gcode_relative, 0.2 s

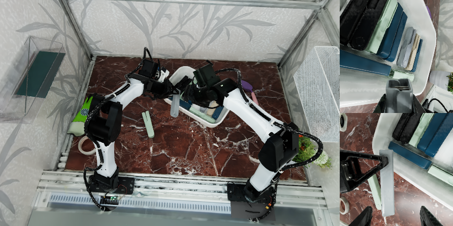R 353 -17 190, 35 42 -84, -5 -88 -47, 55. L 417 49 127, 19 -75 -64, -4 -65 76, 28. Camera -134 45 950, 47 2 -88, 6 -100 1

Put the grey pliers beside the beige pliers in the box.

T1 G91 G1 X0.1 Y-0.9 Z0.0 A-0.1 B0.0 C0.1 S56.5
T2 G91 G1 X-2.2 Y-0.4 Z-8.1 A-0.7 B2.6 C0.8 S17.4
